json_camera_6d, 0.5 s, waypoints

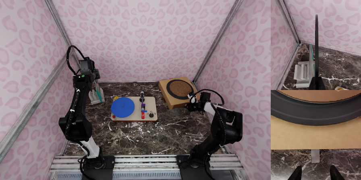R 458 141 960, -10 14 99, 98 -17 13, 42. L -305 -118 815, -21 -26 94, 96 -21 16, 4. Camera 888, -1 -65 -76
{"right": {"position": [0.458, 0.141, 0.960], "rotation": [-0.183, -0.976, 0.116, 0.978, -0.169, 0.125], "gripper": 0.042}, "left": {"position": [-0.305, -0.118, 0.815], "rotation": [-0.163, -0.943, -0.291, 0.964, -0.215, 0.156], "gripper": 0.004}}

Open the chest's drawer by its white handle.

{"right": {"position": [0.458, 0.141, 0.960], "rotation": [-0.182, -0.976, 0.116, 0.978, -0.168, 0.125], "gripper": 0.042}, "left": {"position": [-0.310, -0.112, 0.812], "rotation": [-0.165, -0.946, -0.278, 0.959, -0.220, 0.178], "gripper": 0.000}}
